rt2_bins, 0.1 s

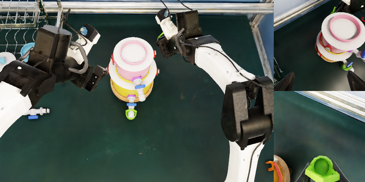R 551 -144 108, 60 33 -73, 51 -86 3, 36. L 380 91 239, 56 -45 -70, -63 -78 0, 93. Camera -4 4 866, 43 -6 -90, -3 -100 5

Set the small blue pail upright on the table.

0 118 123 131 127 129 126 200 127 139 122 126 127 132 0
